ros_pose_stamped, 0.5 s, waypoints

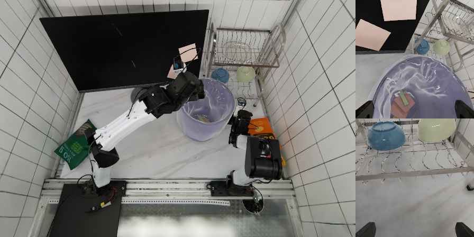R 388 -356 85, 90 -13 -43, -15 -99 -1, 93. L 337 -93 354, 77 -34 -54, -13 -91 39, 92. Camera -139 -42 955, 48 0 -88, 0 -100 0
right_pose: {position: {x: 0.3884, y: -0.3564, z: 0.0852}, orientation: {x: 0.841, y: -0.068, z: 0.535, w: 0.035}}
right_gripper: {position: 0.0928}
left_pose: {position: {x: 0.3373, y: -0.0932, z: 0.3544}, orientation: {x: 0.877, y: 0.029, z: 0.431, w: 0.210}}
left_gripper: {position: 0.0921}

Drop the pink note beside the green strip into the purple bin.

right_pose: {position: {x: 0.3885, y: -0.3564, z: 0.0854}, orientation: {x: 0.841, y: -0.068, z: 0.535, w: 0.035}}
left_pose: {position: {x: 0.3871, y: 0.0069, z: 0.3444}, orientation: {x: 0.812, y: 0.208, z: 0.420, w: 0.349}}
left_gripper: {position: 0.0928}
